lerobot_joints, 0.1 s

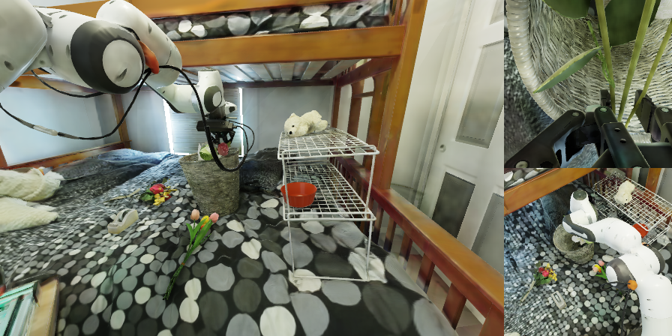R joints 14 46 22 -68 -15 135 -7, 739 418 282, 29 24 -93, -65 76 0, 28. Camera 241 -387 476, 61 73 -30, 76 -64 -1
{"j1.pos": 13.8, "j2.pos": 46.2, "j3.pos": 22.1, "j4.pos": -68.0, "j5.pos": -14.7, "j6.pos": 134.6, "j7.pos": -6.6, "grip.pos": 32}

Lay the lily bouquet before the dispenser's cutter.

{"j1.pos": 12.9, "j2.pos": 43.0, "j3.pos": 22.9, "j4.pos": -70.7, "j5.pos": -13.9, "j6.pos": 133.5, "j7.pos": -6.7, "grip.pos": 0}
